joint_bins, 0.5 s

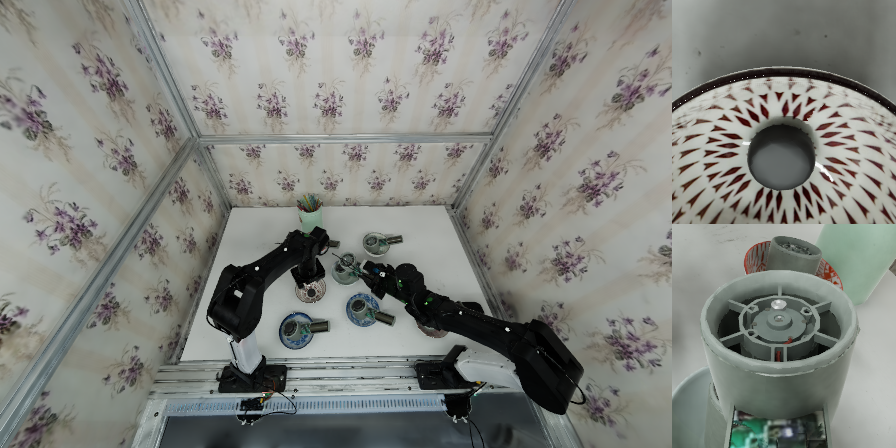R joints 38 71 30 19 -5 -23, 282 -53 171, 67 64 -37, 74 -58 34, 36. L joints -30 103 79 -66 0 -59, 280 140 98, -1 0 -100, 48 -87 -1, 48. Camera -122 58 896, 65 -2 -76, -2 -100 1

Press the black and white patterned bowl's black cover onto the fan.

128 128 128 129 128 128 0 128 133 111 149 128 128 133
